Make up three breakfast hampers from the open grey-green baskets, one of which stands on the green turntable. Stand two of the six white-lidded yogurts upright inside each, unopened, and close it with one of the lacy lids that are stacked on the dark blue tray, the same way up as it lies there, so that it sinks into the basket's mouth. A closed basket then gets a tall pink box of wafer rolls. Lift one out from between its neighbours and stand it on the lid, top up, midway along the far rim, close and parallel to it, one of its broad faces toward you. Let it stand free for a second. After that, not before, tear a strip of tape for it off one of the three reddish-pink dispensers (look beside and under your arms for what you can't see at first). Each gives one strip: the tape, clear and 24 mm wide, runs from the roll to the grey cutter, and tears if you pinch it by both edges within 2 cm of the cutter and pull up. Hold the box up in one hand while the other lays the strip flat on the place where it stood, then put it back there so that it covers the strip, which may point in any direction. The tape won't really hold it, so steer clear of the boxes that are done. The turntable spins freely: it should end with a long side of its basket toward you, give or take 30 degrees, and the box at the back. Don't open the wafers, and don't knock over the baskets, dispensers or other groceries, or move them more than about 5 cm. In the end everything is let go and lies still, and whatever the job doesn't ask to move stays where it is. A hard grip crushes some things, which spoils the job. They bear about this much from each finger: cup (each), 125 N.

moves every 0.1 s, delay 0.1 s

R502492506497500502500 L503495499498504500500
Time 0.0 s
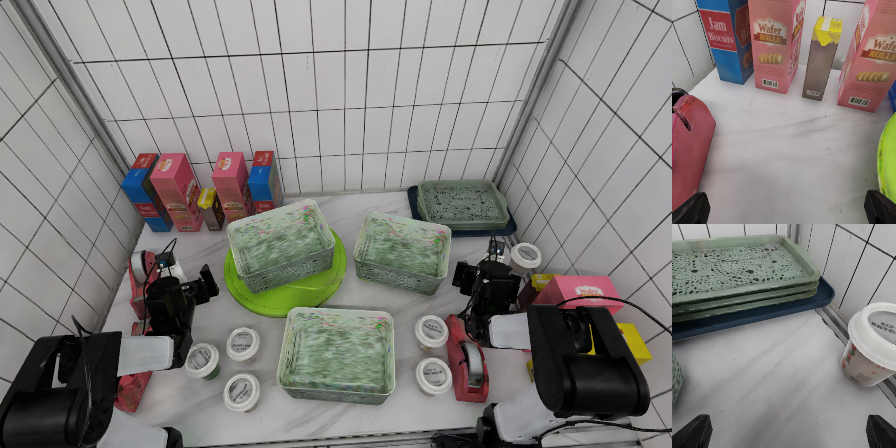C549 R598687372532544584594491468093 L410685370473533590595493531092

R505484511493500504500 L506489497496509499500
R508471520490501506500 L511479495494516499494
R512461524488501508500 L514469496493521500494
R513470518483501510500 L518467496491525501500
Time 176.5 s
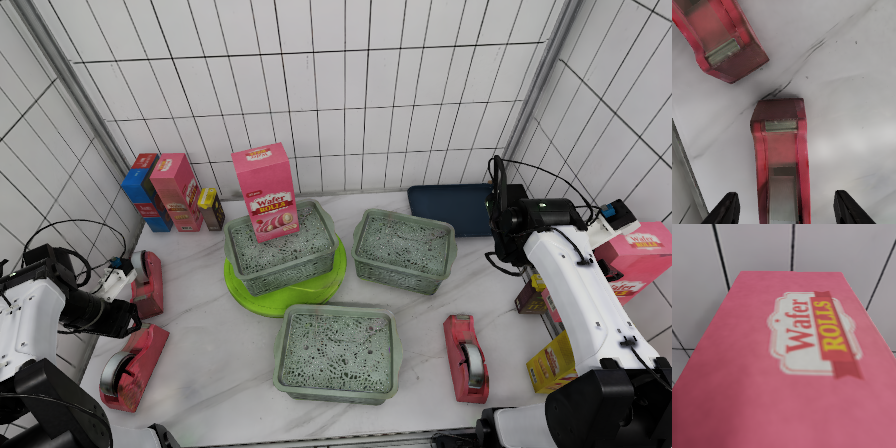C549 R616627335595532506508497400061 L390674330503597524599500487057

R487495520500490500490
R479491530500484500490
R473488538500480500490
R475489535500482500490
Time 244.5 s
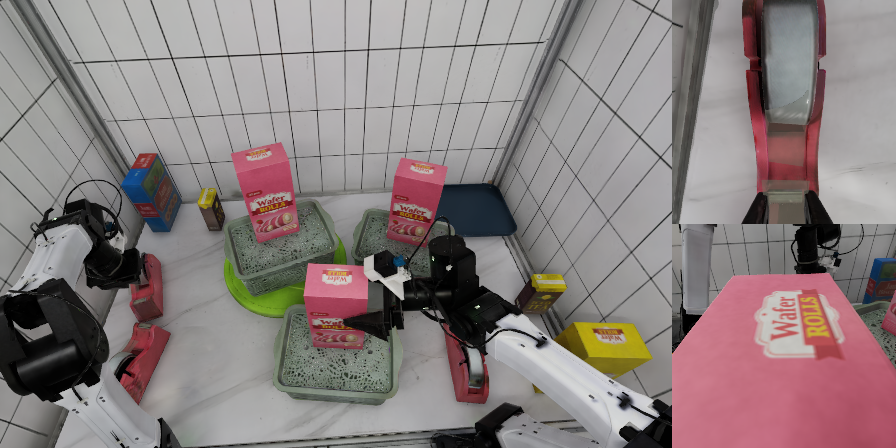C549 R510644335403524504504499600092 L382680359492598517593501538022

hold
hold
R500500499500500500460
R500500499500500500460
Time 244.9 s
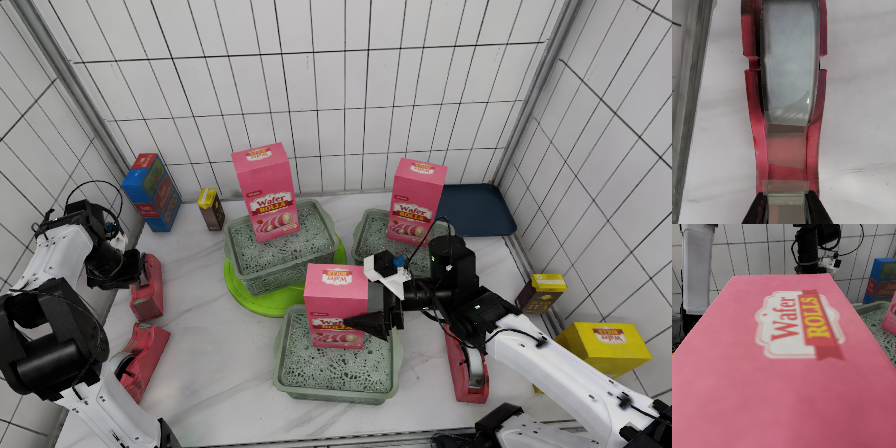C549 R510644335403524504504499600083 L381680359492598517593501538022

R500500500500500500479
R501499500500500500492
R501499500500500500492
R501500500500500500492
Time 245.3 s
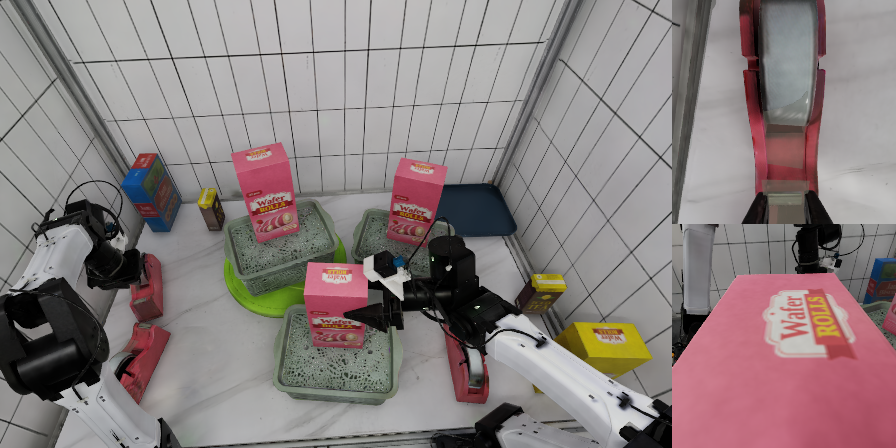C549 R510644335403524504504499600061 L382680359492598517593501538022

R501489500 L506488496
R501478500 L512477493499502500500
R501468500 L524473487499504500500
R501459500 L533468483500506501500
R501457500 L539465481501507501500
R502468499 L530474482500505501500
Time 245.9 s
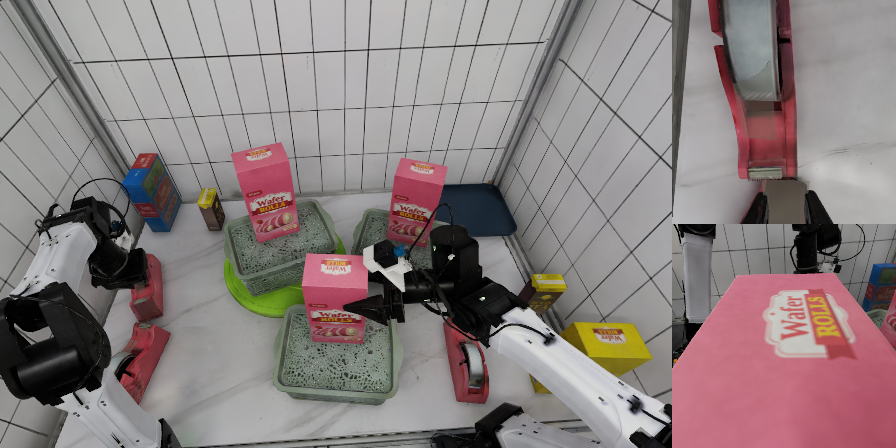C549 R510637335403524504504499600061 L388676357494599516594500534022

R509473499500503500490 L529482479498505501500
R515477500499505499490 L532489478497505500500
R520472501500506500490 L537488474497506501500
R518473502501506501490 L529486480499505501500
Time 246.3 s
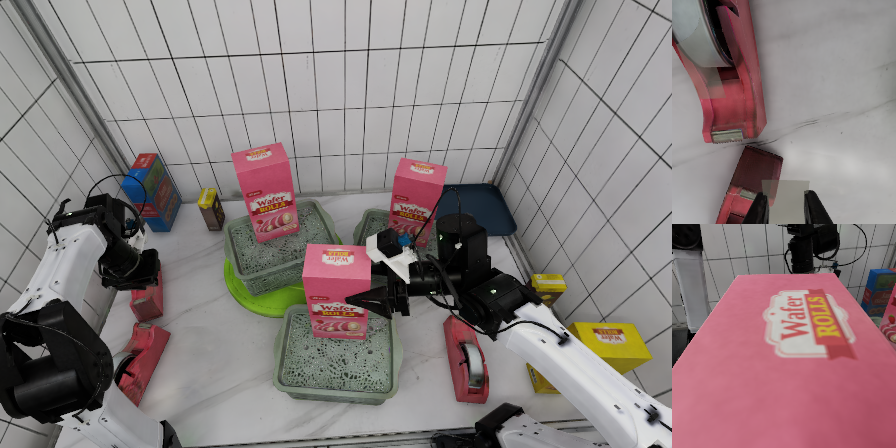C549 R512630335403524506506500600061 L399672352496599515596500527022

R522481502501506500490 L528484481500504502500
R527489502500507500490 L530486481500504501500
R533491503501508500490 L536488477498505501500
R525490500502505501490 L528489481499504502500
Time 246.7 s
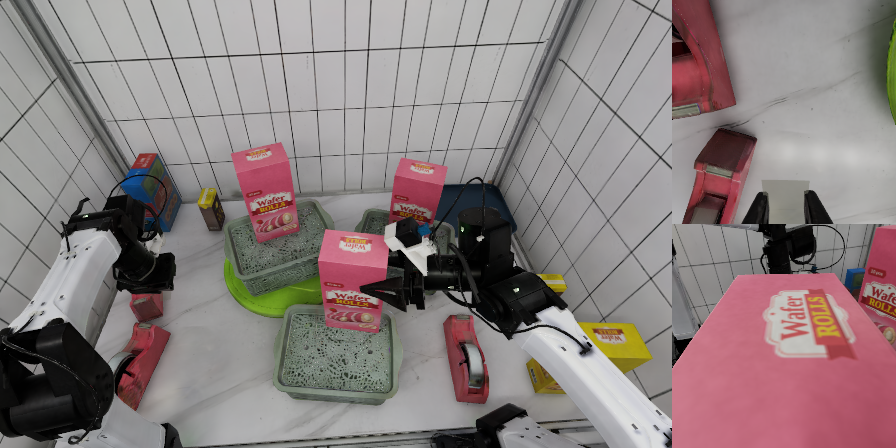C549 R520627337404525515516501599061 L410669348498599515598499520022

R524491497502504501490 L527489481499503502500
R526495498502503501490 L528491481499503502500
R532497500501505500490 L534491479499504503500
R523497497 L527491482500503502500
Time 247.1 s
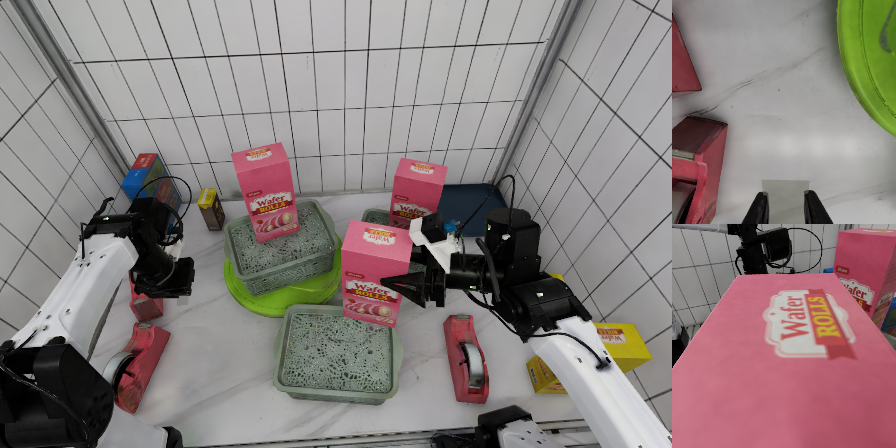C549 R529626339406524524525500597061 L422667344499599514599499513022

R521498495501501500490 L525491483500502503500
R524497496502502501490 L526492483500502503500
R530495498503504501490 L533493481500503503500
R522494496503501501490 L526494484500503502500
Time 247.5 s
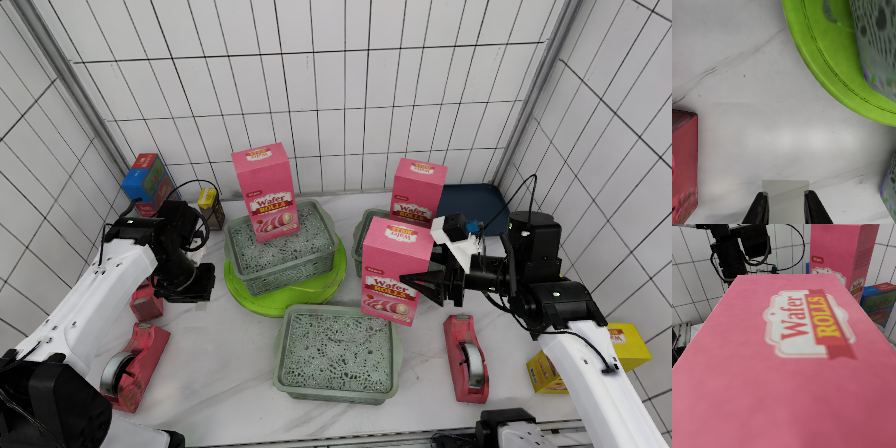C549 R538627341409525531533501594061 L433666340500599513600499507022

R517493494503499501490 L524494485501501503500
R516492494503499501490 L525494486501501503500
R520493496503501501490 L533495485501503503500
R514493496503500502490 L524495488501502502500
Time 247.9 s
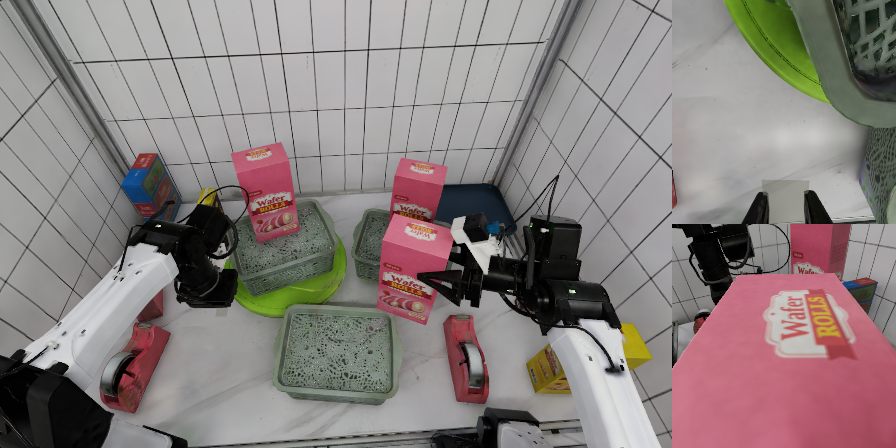C549 R546628342411526537538501592061 L445666337501599512600499501022

R509492494503498502490 L523495490501501503500
R506491494503497502490 L526496492501501503500
R507491495502498502490 L535497491502503503500
R505491495502498502490 L528497495502502502500
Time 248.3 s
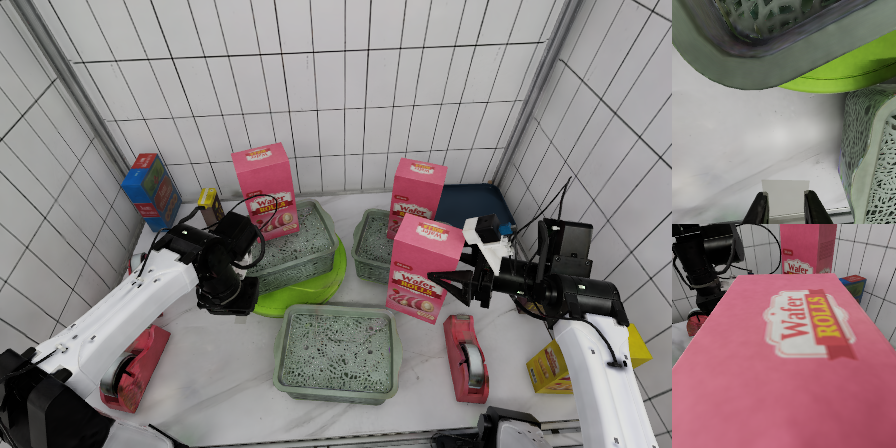C549 R550629343412526539540500591061 L456666333501599511600499495022

R501490494502497502490 L526497499502501502500
R499489494503497502490 L529497501503501502500
R498489495503497502490 L538497500503503502500
R499489496503498502490 L530498499503503502500
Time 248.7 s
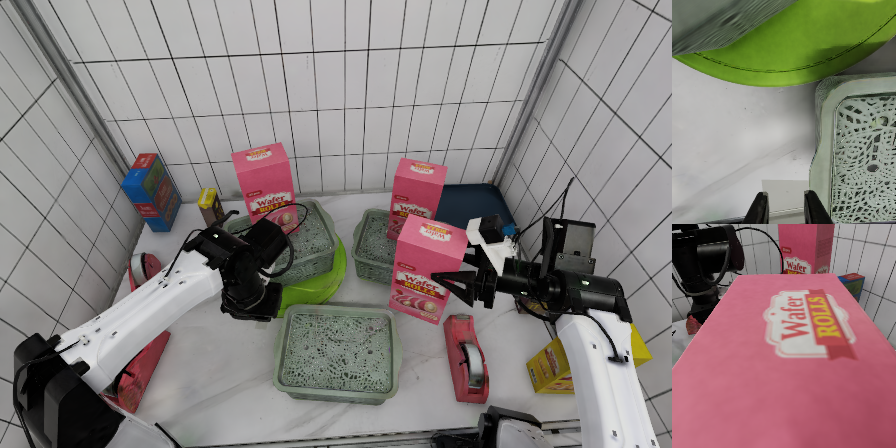C549 R551629343412526539540501591061 L464667331501599510600499492022

R499489496502498503490 L529499501503502502500
R499490496502498502490 L531499503504502502500
R499493497 L538500503504503502500
R499497498 L530500502503503502500
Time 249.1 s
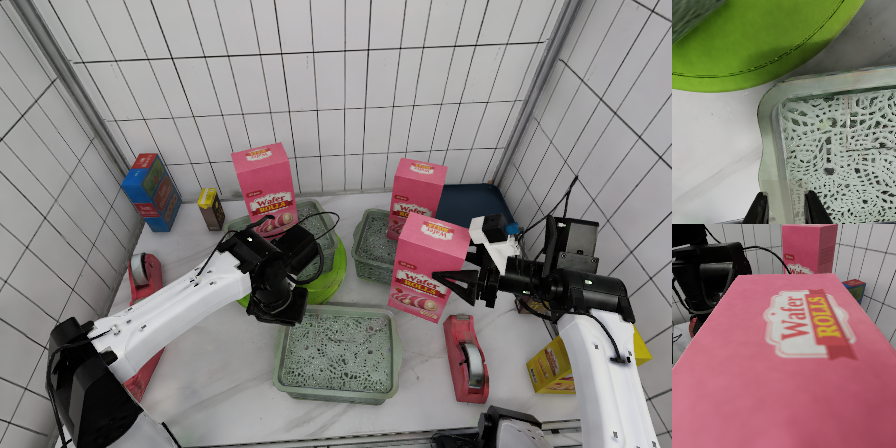C549 R551627342411524538539499592061 L478669329502600510599500485022

L529501503503502501500
L532500504504503501500
L539502504504504501500
L529501502503503502500
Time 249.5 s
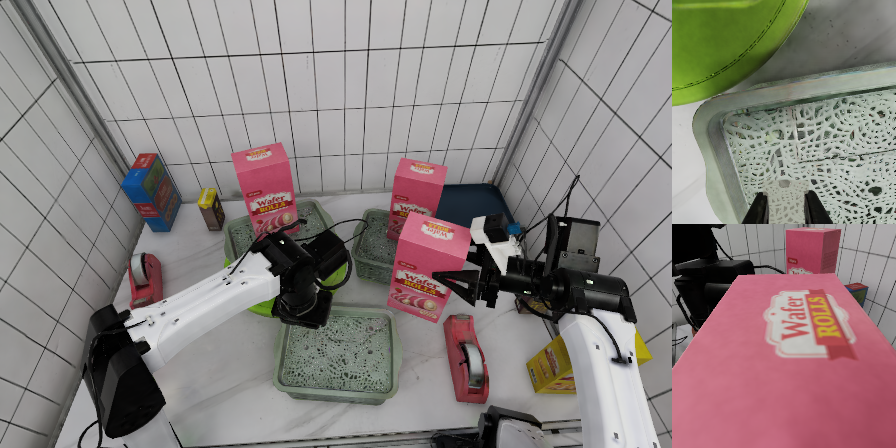C549 R551626341410523537538499592061 L489671329502599510598500481022

L524505502503502502500
L519505503503502501500
L520506504504502501500
L520506504504502501500
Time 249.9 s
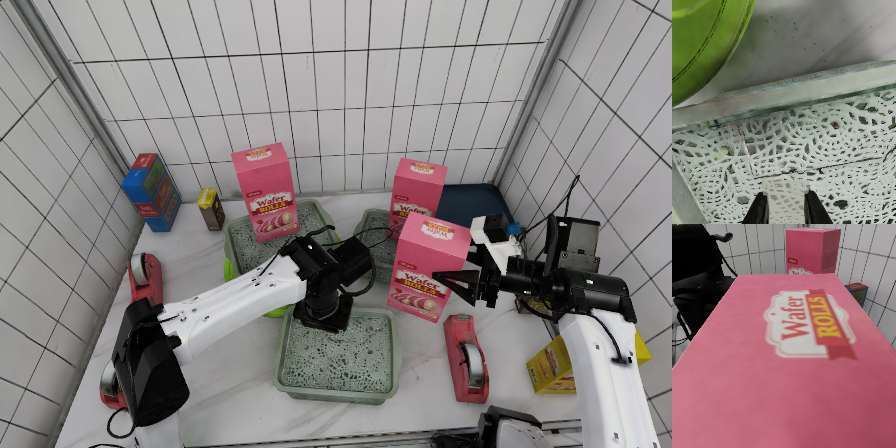C549 R551626341410523537538499592061 L497674328502600509597500477022

L515507504504502501500
L509507506504501501500
L504506507504500501500
L501508505503500502500
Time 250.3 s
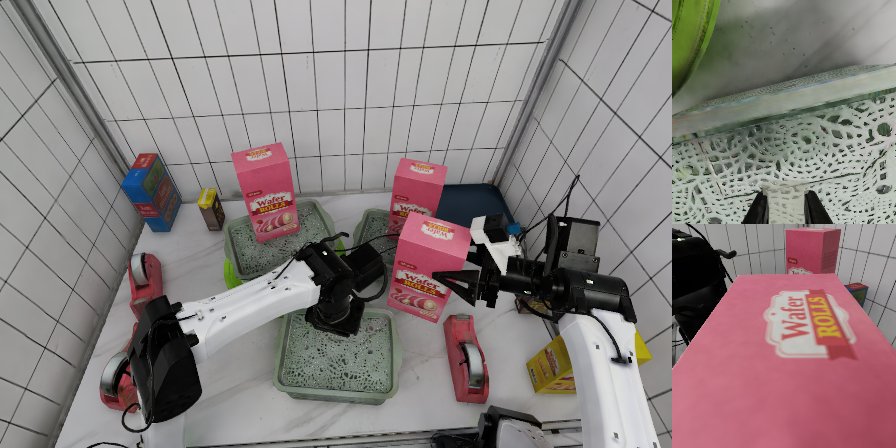C549 R551626341410523537538499592061 L502676328503599510597499475022

L499511504503500503500
L498513503502500503500
L498513503502500503500
L499510504502500503500
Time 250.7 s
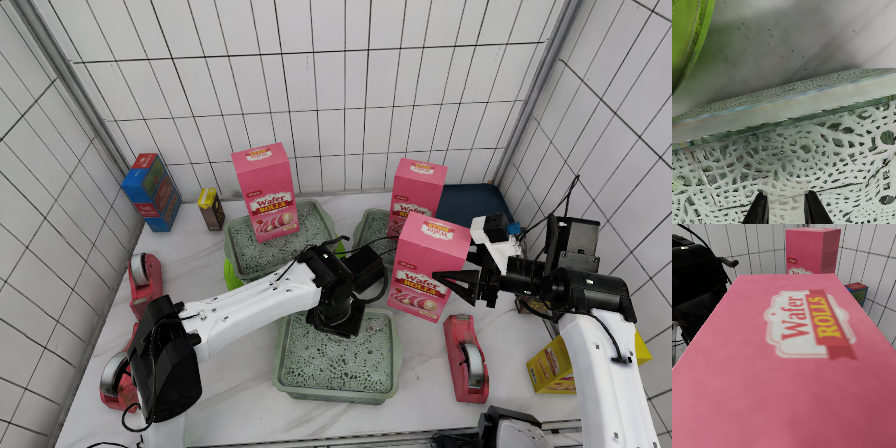C549 R551626341410523537538499592061 L502679329504599510597499475022

L499507504502500503500
L498504503502500503500
L497503503502500503500
L497502503502500503500
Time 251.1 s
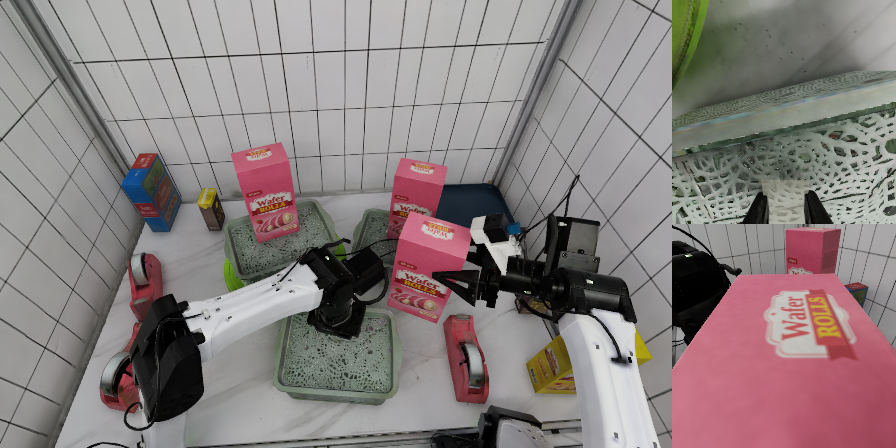C549 R551626341410523537538499592061 L503680329504599510597499475022

L497502502502500503500
L498502501
hold
hold
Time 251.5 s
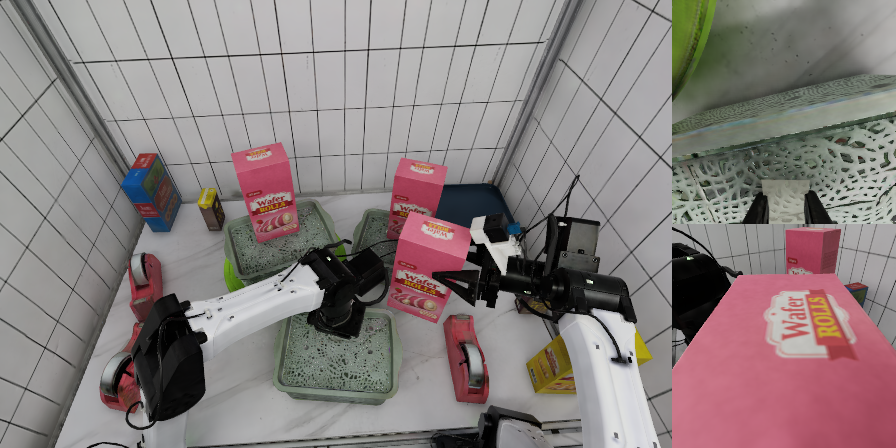C549 R551626341410523537538499592061 L502681330502599512597501475022

hold
hold
hold
L501500500500500500523
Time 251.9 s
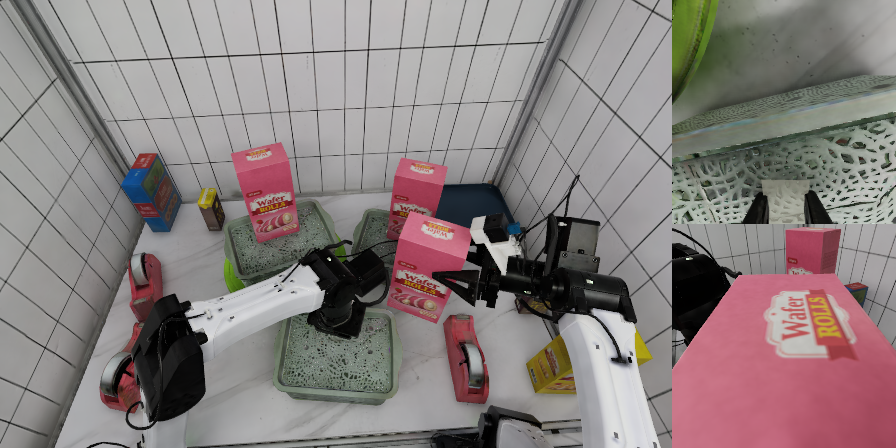C549 R551626341410523537538499592061 L502681330501599513597502475022

L501500500500500500523
L501500500500500500515
hold
hold
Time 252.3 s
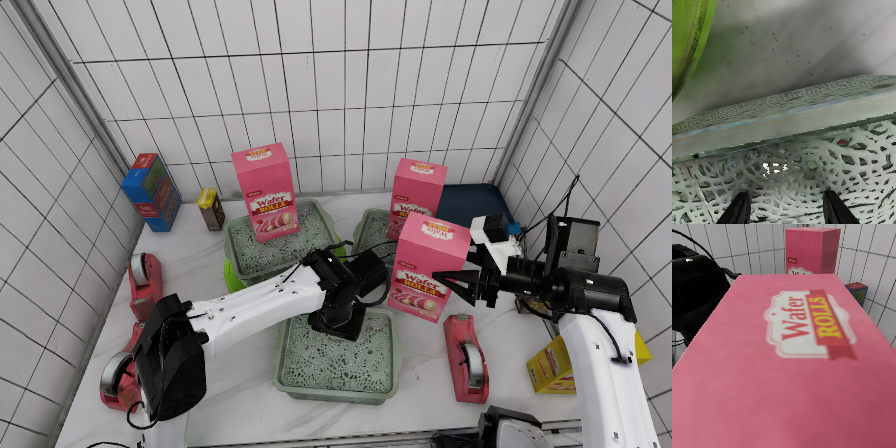C549 R551626341410523537538499592061 L502681329501599512597502475044

hold
L499486496
L497474492
L487465489501499499500
L476460487501497499500
L468459487501496499500
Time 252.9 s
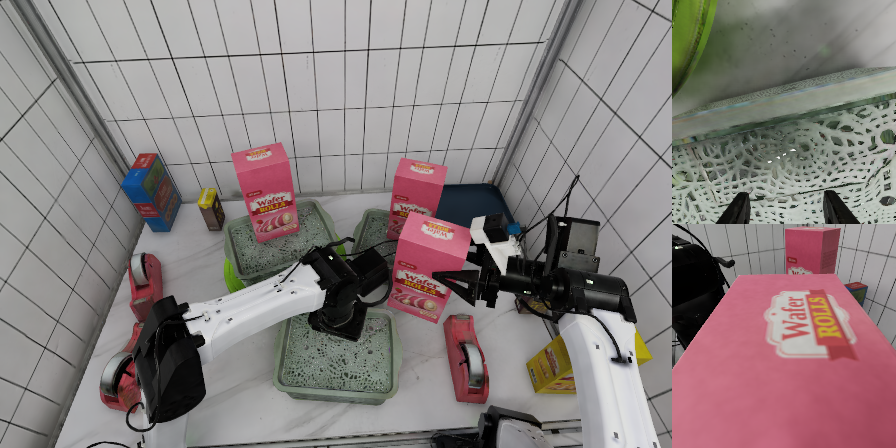C549 R551626341410523538538499592061 L502677328500599512597503475044

R492499499500497500490 L460464488502496499500
R483498498500495500490 L452474490501496500500
R478498497500493500490 L448484493500496501500
R468497495500490500490 L448486497
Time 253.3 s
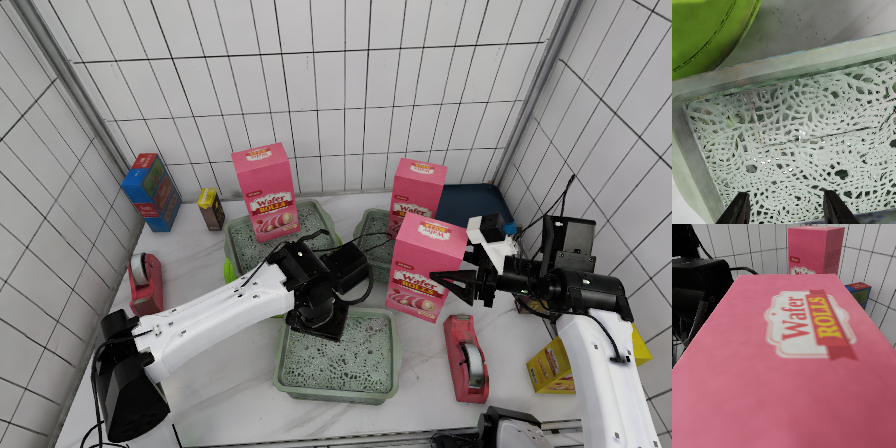C549 R548627341409524535536499593061 L492668324501599513598502478044

R464495495501490500490 L450487498502499499500
R460495495501489501490 L452488497
R461495496501491501490 L452488497
R461495498501493501490 L453489498502502499500
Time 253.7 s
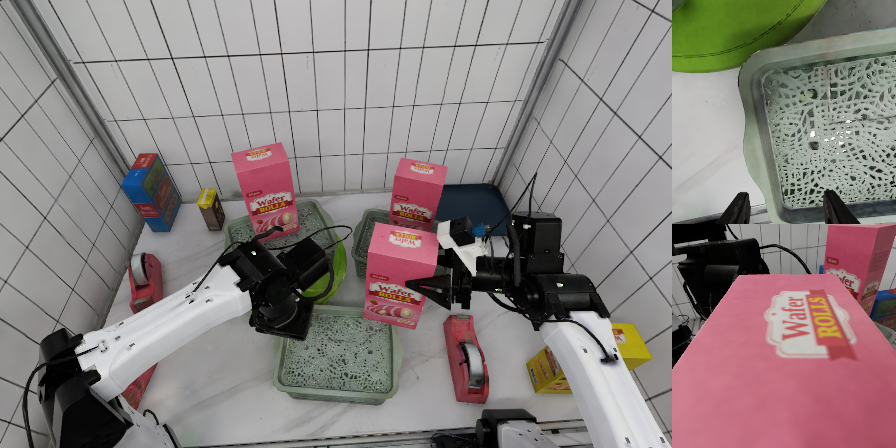C549 R536628339405524521522500598061 L477665323500599514599502483044

R461496499502494501490 L454491497
R461498500502495501490 L453492496501502500500
R461500501502495501490 L454492495
R462499502502496501490 L456492494500503499500
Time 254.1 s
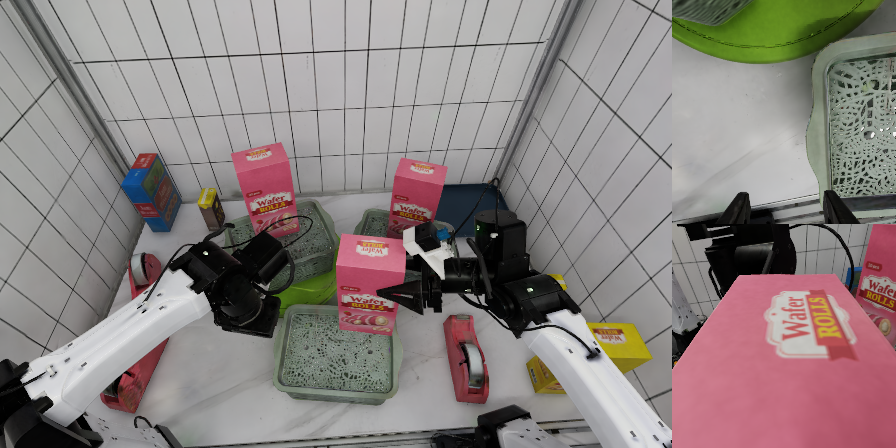C549 R523629336404524510511500599061 L462663323500599516599502486045

R474497503 L470494493500504499500
R481502504502500501490 L485496492499505498500
R485506504503500502490 L496499492499505498500
R484510502502498502490 L500500493499504498500
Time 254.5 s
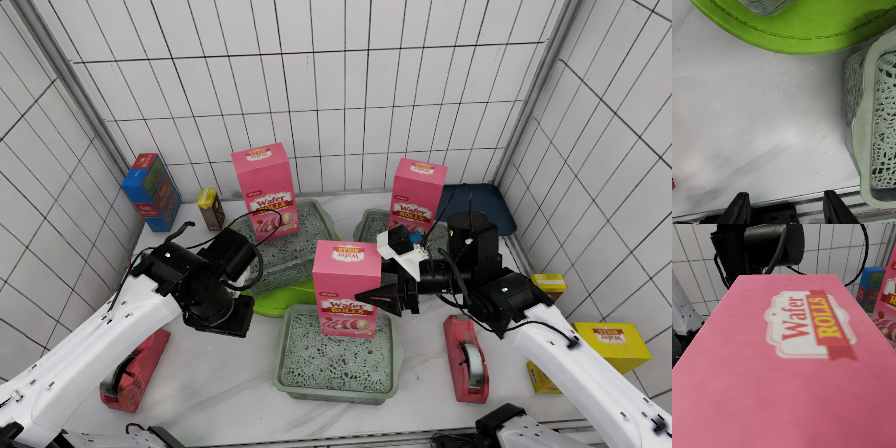C549 R515631336403525506507501600061 L453661323499599517599503487045

R486509502502498502490 L499500494499503498500
R491504502503499502490 L500499494499503498500
R494501501504500502490 L500499494499503498500
R495501500504500502490 L499498495499502498500
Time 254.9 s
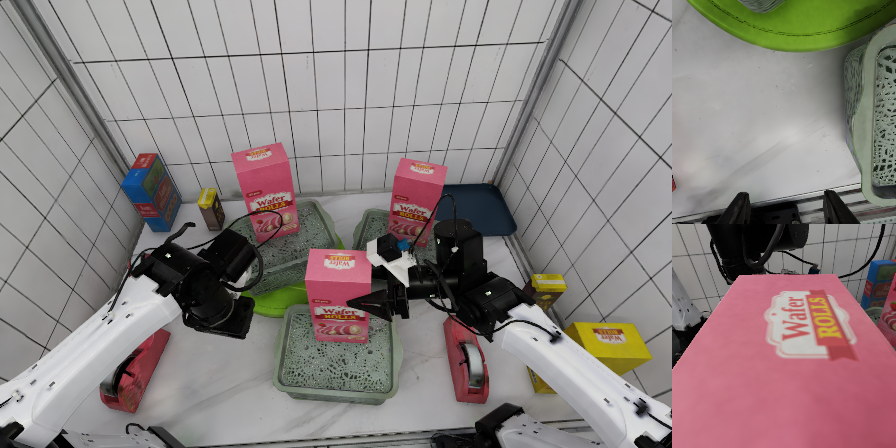C549 R511636336403525504505502600061 L453661322499599516599503485045

R496502500503499502490 L499498497
R496502499503499502490
R496502500503499502490
R496501499502499502490
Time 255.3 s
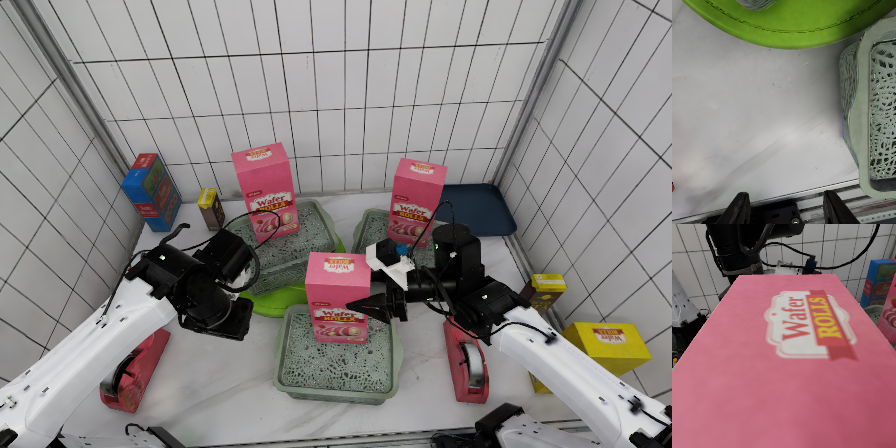C549 R511639336403525505505501600061 L453661321501599516599501483045

R496498499
R496495499
R497494499
R497495499
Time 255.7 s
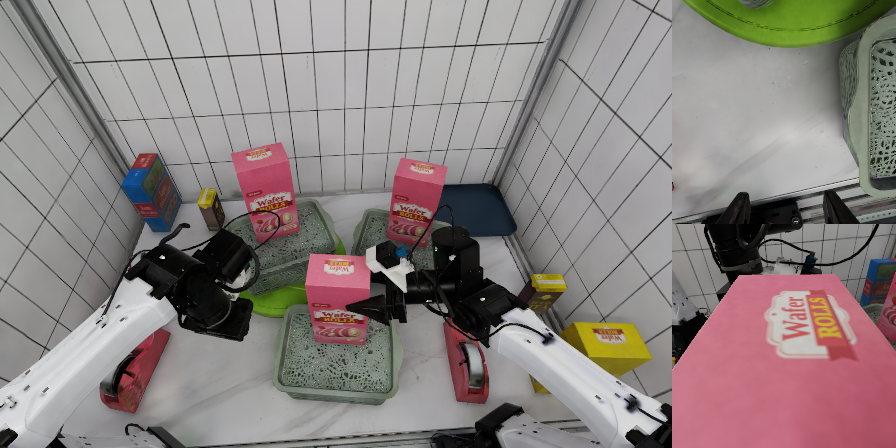C549 R511640336403524505505500600061 L453661321501599516599501483045

R497496499
R498497499
R499498499
hold
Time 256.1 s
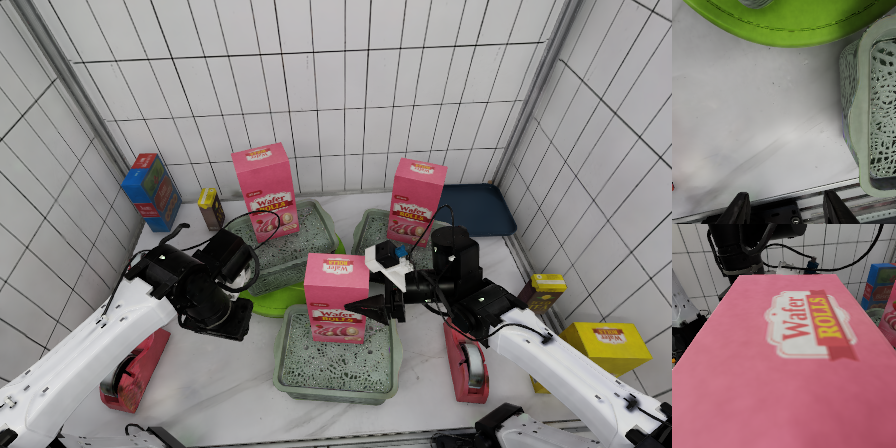C549 R510639336403523504504499600061 L453661321501599516599501483045

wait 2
R500503499
R500507499
R500511498
R500514498
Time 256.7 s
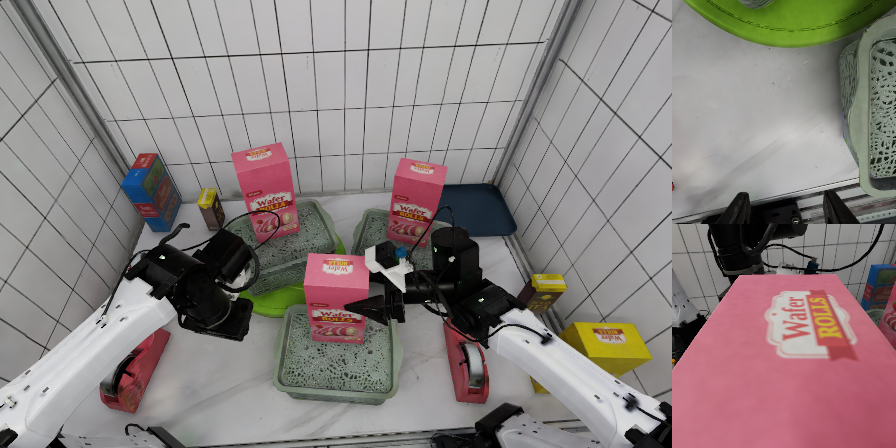C549 R510640336403523504504499600061 L453661321501599516599501483045

R500511498
R500508499
R500504500501501500532
R500502500501501500532
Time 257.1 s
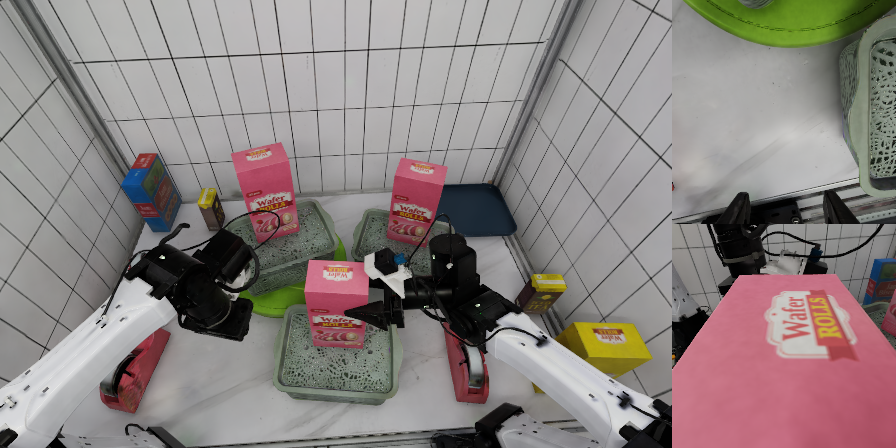C549 R510643335403523504504499600066 L453661321501599516599501483045

R500502500501501500521
R501503500
R501504501
R501504501
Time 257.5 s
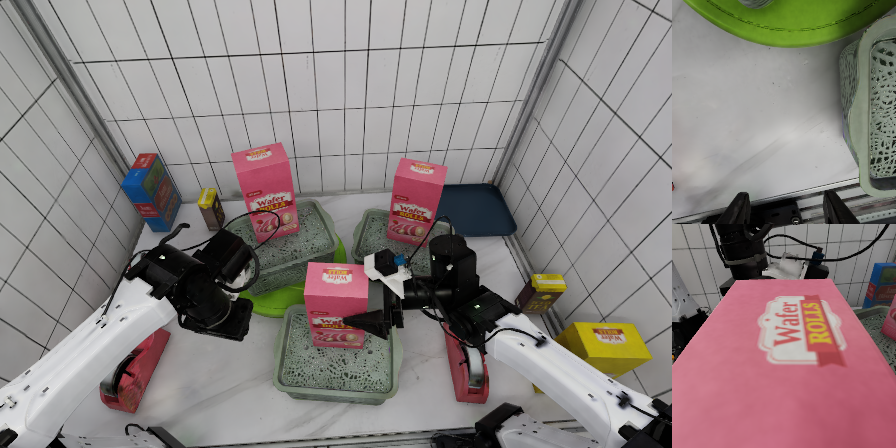C549 R510643335403522504503498600092 L453661321501599516599501483045

R508503500
R515502499
R525501497
R533502496
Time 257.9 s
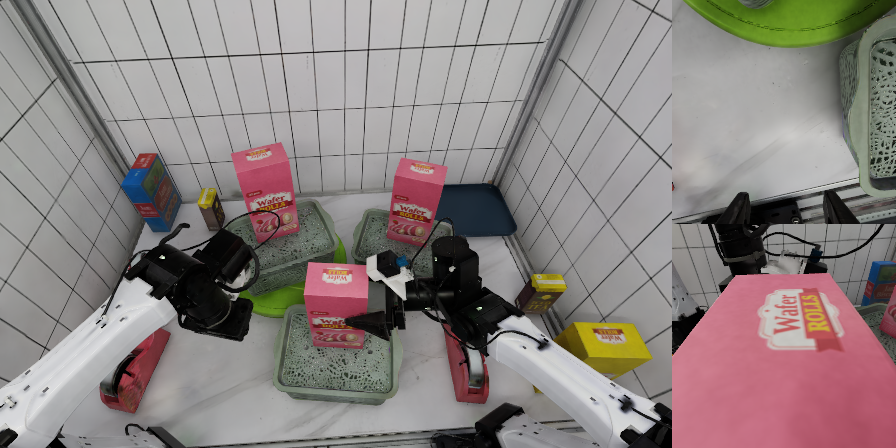C549 R512643335403522506505498600092 L453661321501599516599501483045

R539503492498501499500
R538504489497502499500
R528504487
R523504487497500500500
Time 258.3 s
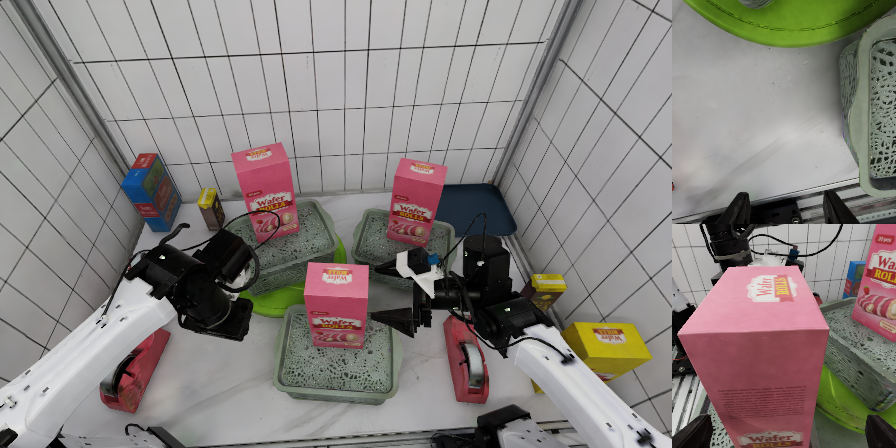C549 R524642336403522513512496599092 L453661321501599516599501483045

R520505489496499500500
R521503491496500500500
R518500491497500500500
R514496491
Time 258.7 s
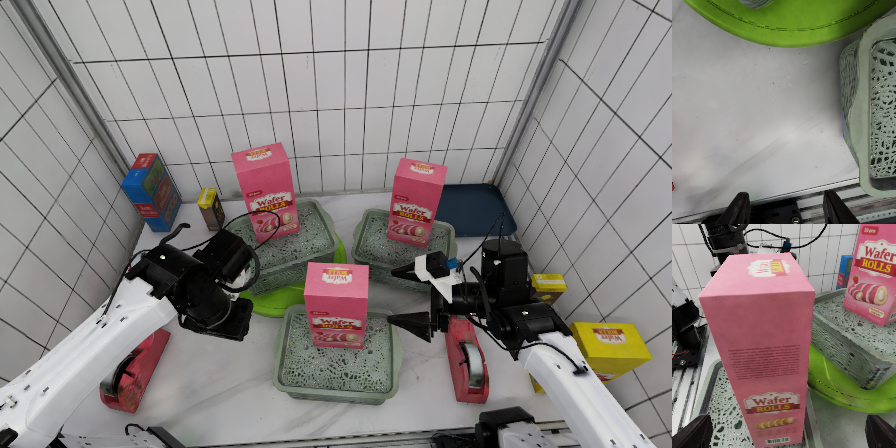C549 R531644335404523516516499599092 L453661321501599516599501483045

R511492491
R510491492501498501500
R509492493
R509493494500499501500
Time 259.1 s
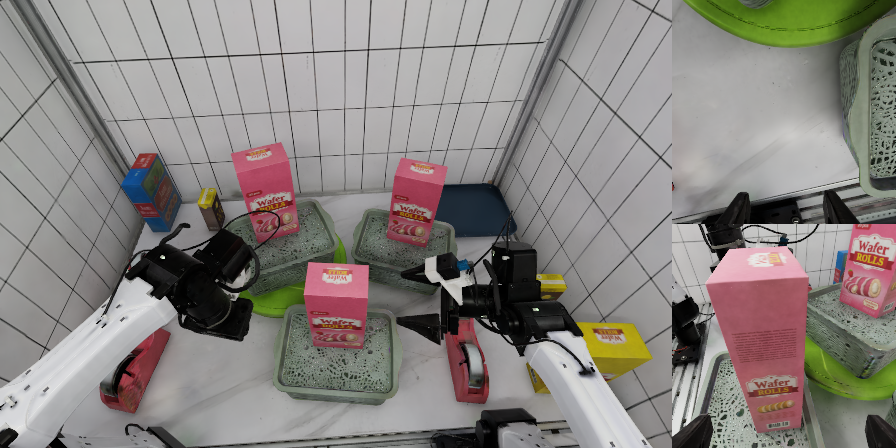C549 R535644334405524517517499598092 L453661321501599516599501483045

R509492494
R506493495
R503493495499498502500
R501493495499498503500
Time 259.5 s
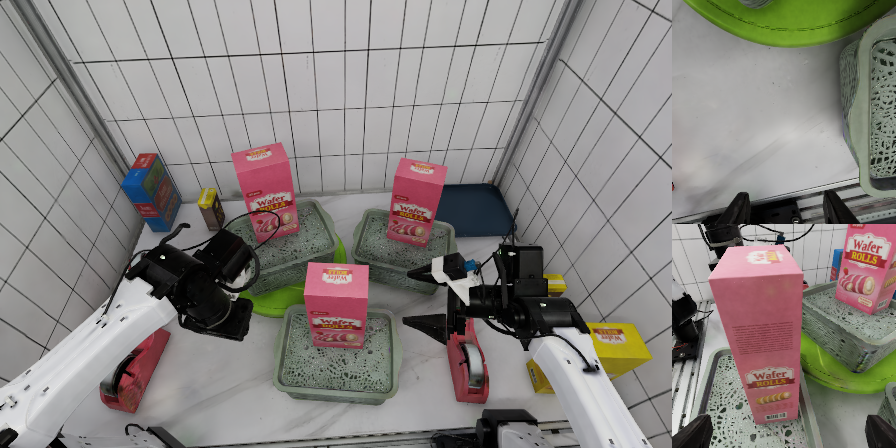C549 R538643334405525518518498598092 L453661321501599516599501483045

R501492496499498503500
R501492496500498503500
R501492497
R500493497
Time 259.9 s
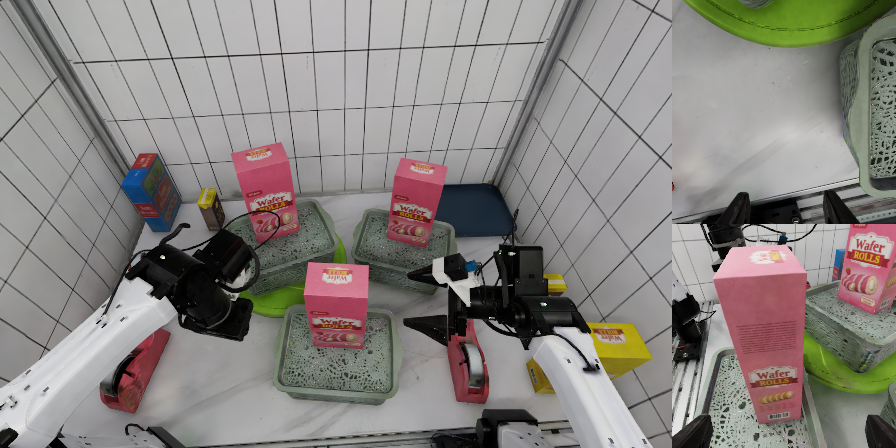C549 R538643334405525517518499598092 L453661321501599516599501483045

R500495498
R500498499
hold
hold
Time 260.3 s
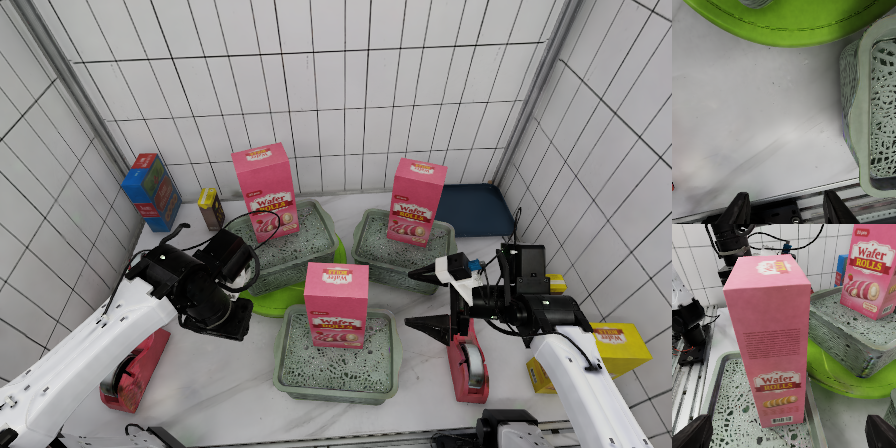C549 R538641333404523516516499599092 L453661321501599516599501483045

hold
hold
hold
hold
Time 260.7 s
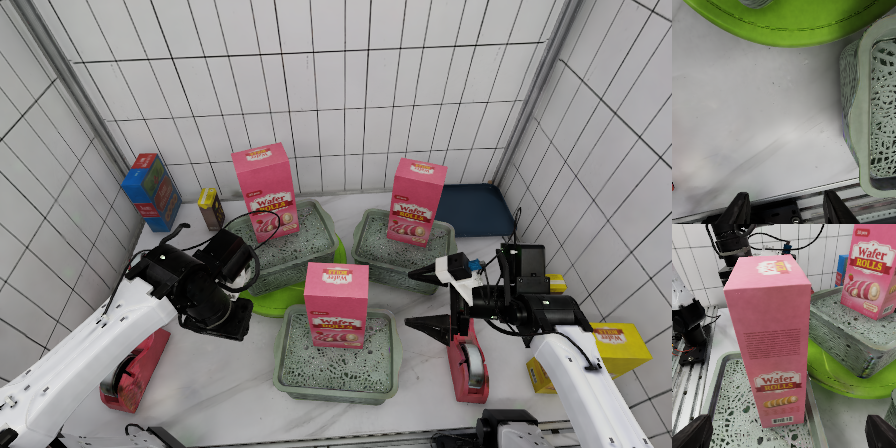C549 R538641333404523516516499599092 L453661321501599516599501483045

hold
hold
hold
hold
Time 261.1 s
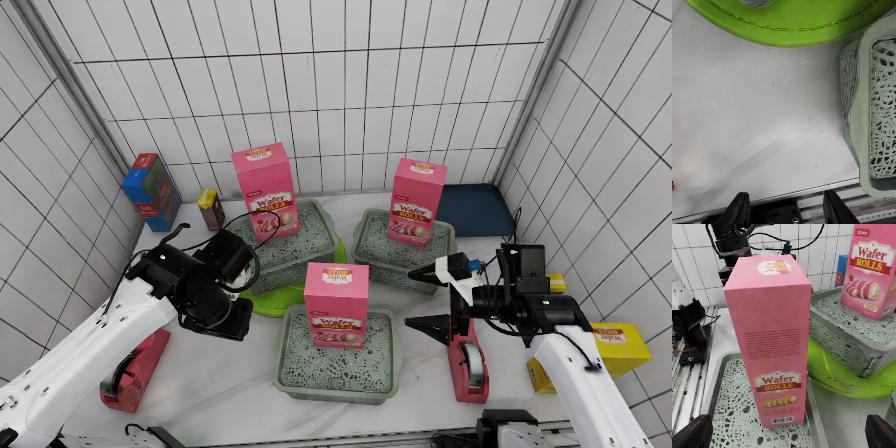C549 R538641333404523516516499599092 L453661321501599516599501483045

hold
hold
hold
hold
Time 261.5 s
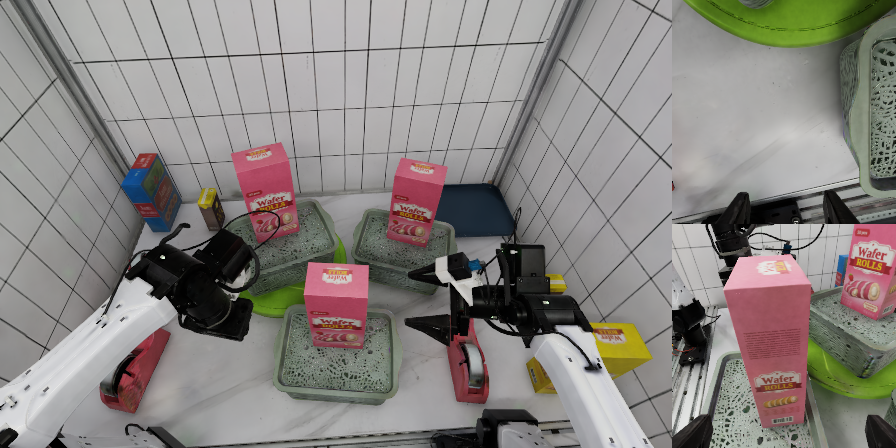C549 R538641333404523516516499599092 L453661321501599516599501483045

done
